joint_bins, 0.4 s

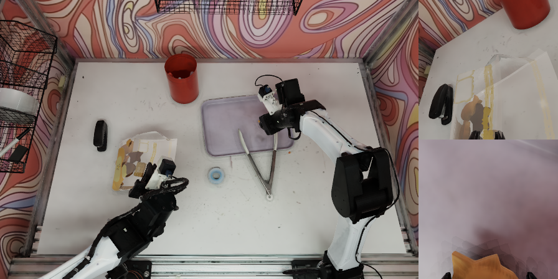R joints 15 121 88 -35 -6 -14, 468 -167 35, 34 21 -92, 48 -87 -2, 54. L joints -47 57 23 0 -51 8, 274 197 147, 92 14 -35, -8 -84 -53, 13. Camera 34 34 906, 39 0 -92, 0 -100 0

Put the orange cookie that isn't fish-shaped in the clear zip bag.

128 129 132 125 128 128 140 128 128 128 128 128 128 0
